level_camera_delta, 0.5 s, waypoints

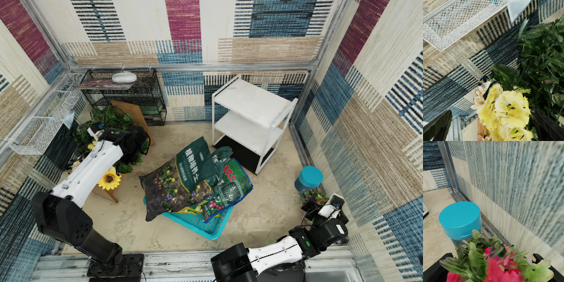R 435 741 280, 56 24 79, 82 -1 -58, 90. L -439 592 411, -90 36 24, 39 45 80, 94. Camera 893, -1 78 62, 100 1 0

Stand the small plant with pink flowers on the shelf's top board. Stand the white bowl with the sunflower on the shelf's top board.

R500502500500500501501 L496501504500499504500
